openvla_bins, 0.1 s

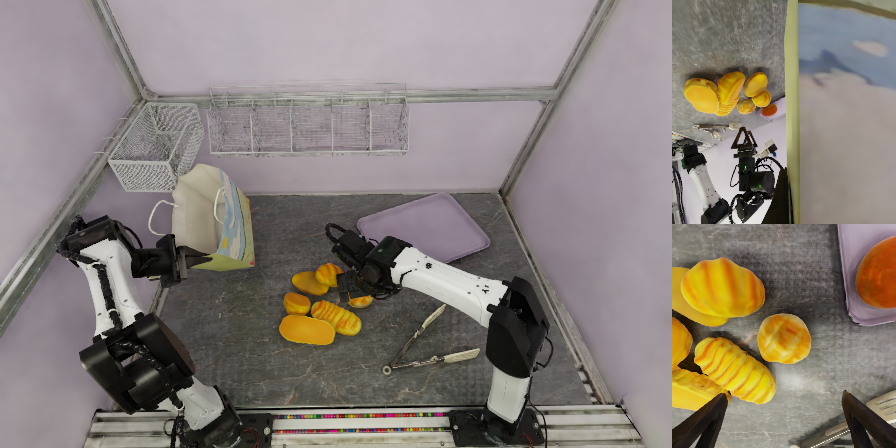R 73 167 851, -5 38 92, 98 -16 12, 96. L -299 79 752, 65 2 76, -25 -94 24, 2. Camera 881, 0 -64 -77

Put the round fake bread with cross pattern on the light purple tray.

128 128 131 128 128 128 253 128 128 128 128 128 128 0
